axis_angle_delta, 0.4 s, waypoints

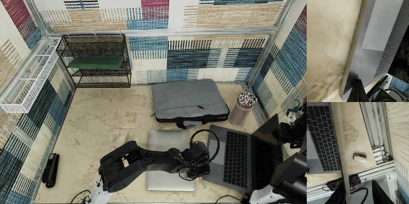R 200 -457 213, 0 -5 -100, -34 -94 5, 41. L 167 -185 25, 1 -66 -75, 3 -75 66, 0. Camera -124 40 876, 64 1 -77, -1 -100 -3

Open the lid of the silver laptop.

right position: -0.3 -0.2 3.0; rotation: -0.51 -0.82 0.25 7.2; gripper: 5.2
left position: 0.0 0.2 0.4; rotation: 0.63 -0.39 -0.67 0.1
